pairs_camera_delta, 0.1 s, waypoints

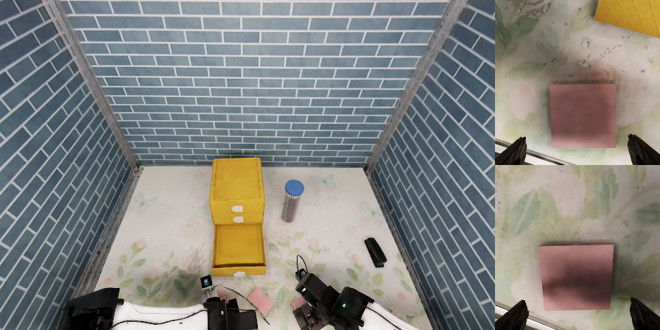R 198 447 733, -9 52 85, 89 -33 30, 93. L -98 455 725, -13 37 92, 95 -22 22, 93. Camera 888, 0 -68 -73

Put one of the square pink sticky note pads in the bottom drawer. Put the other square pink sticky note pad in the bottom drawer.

R: position x=-7 y=+7 z=+21 rotation rx=+1.1 ry=-0.8 rz=+0.4 grip=+1 | L: position x=+6 y=+8 z=+23 rotation rx=+0.5 ry=+1.4 rz=-1.0 grip=+1
